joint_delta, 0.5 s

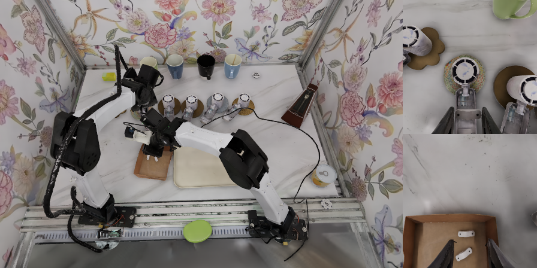R joints 59 128 101 -30 -14 -22, 251 194 71, 6 57 -82, 100 -8 2, 39. L joints -19 105 83 -42 -24 -41, 434 237 127, 50 27 -83, 47 -88 0, 28. Camera -137 -41 878, 50 3 -87, 7 -100 0

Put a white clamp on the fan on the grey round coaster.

R503525520485490493501 L499507488506485494472
